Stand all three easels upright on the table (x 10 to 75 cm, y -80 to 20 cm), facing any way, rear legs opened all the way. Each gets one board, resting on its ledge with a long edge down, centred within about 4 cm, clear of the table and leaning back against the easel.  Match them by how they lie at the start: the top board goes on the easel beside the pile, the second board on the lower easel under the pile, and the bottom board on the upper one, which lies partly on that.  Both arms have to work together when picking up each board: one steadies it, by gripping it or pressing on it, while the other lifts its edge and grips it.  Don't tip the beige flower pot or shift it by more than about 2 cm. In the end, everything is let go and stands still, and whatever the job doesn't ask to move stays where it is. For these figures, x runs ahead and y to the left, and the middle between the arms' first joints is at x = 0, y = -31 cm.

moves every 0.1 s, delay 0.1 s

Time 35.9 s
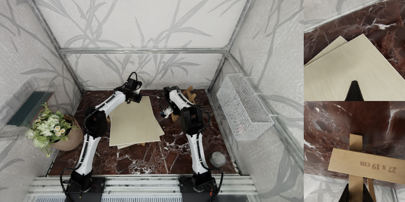C550 R552701386546589500481510598018 L475694418525582552590500456000

R501505494497500500490
R501505494497500500490
R501505494497500500490
R501505494497500500490
R501505494497500500490
R501505494497500500490
R501505496496501500525
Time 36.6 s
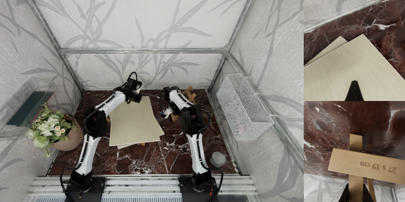C550 R552701386546589500481510598018 L475693418525582552590500456000

R501504497496501500525
R501502499497501500519
R501490505
R487476506505501500500
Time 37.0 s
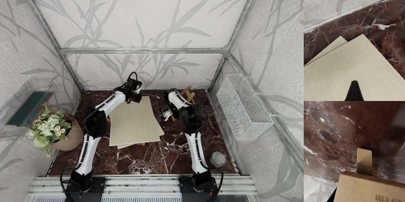C550 R551707383546588493480518596042 L475693418525582552590500456000

R473472504506501500500
R474475501505501500500
R474474489506508504500
R478473481508516509500
